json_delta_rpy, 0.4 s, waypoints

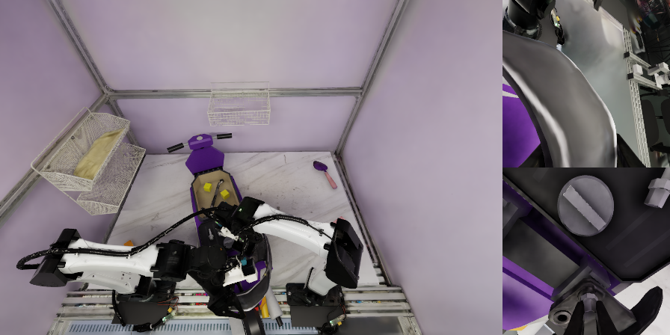R 117 -66 145, 1 0 -100, 92 -40 1, 12. L -60 -54 190, -43 -70 -57, -79 0 61, 49. Camera -142 -89 869, 65 2 -76, 2 -100 -1

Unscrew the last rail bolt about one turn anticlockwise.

{"right": {"position": {"x": -0.1, "y": 1.3, "z": 1.2}, "rotation": {"roll": -0.1, "pitch": 0.1, "yaw": 31.1}, "grip": 0.30}, "left": {"position": {"x": 0.1, "y": -0.1, "z": 0.1}, "rotation": {"roll": 0.1, "pitch": 0.0, "yaw": 0.1}, "grip": 0.35}}
